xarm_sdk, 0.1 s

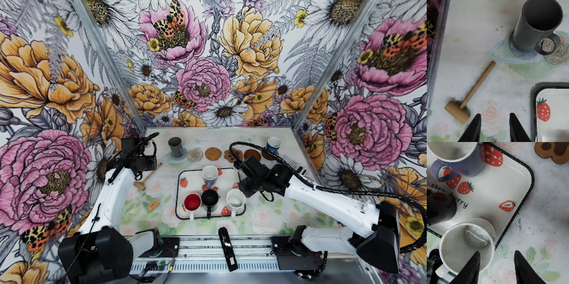R 215 -88 150, 31 21 -93, 56 -83 0, 40. L 325 357 181, 56 4 -83, 8 -100 0, 31. Camera -65 58 794, 65 -1 -76, -1 -100 0
right.set_servo_cartesian([214.7, -88.2, 150.3, -179.8, -22.1, 34.1])
right.set_gripper_position(365)
left.set_servo_cartesian([324.5, 356.8, 180.7, 179.7, -34.3, 4.8])
left.set_gripper_position(286)

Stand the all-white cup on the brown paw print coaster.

right.set_servo_cartesian([210.3, -88.0, 140.6, -180.3, -23.0, 33.8])
right.set_gripper_position(364)
left.set_servo_cartesian([324.4, 356.8, 180.5, 179.8, -34.2, 4.8])
left.set_gripper_position(295)
